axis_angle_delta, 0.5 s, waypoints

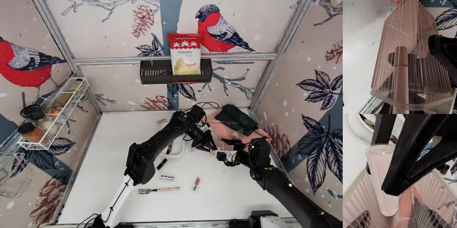R 317 -221 160, 74 50 -45, 59 -16 79, 68. L 293 -164 181, -38 -71 -60, -13 -60 79, 18. Camera -79 30 817, 70 0 -72, -2 -100 -2

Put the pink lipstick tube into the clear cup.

right position: 0.0 0.0 0.0; rotation: -0.03 -1.00 0.02 0.1; gripper: 5.0
left position: 0.1 -0.1 0.2; rotation: -0.67 -0.74 0.01 0.5; gripper: 0.6
